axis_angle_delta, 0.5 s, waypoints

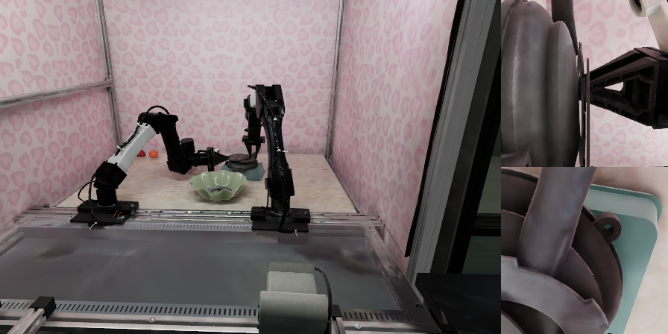R 408 -178 95, 0 4 -100, 2 -100 -4, 19. L 396 -61 87, 10 -99 6, -3 5 100, 2. Camera -998 -292 536, 94 8 -33, 9 -100 0

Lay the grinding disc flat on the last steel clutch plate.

right position: -0.1 -0.2 0.1; rotation: -0.34 0.86 -0.38 0.6; gripper: 3.4
left position: -0.2 0.1 0.1; rotation: 0.45 0.88 0.13 2.6; gripper: 1.7
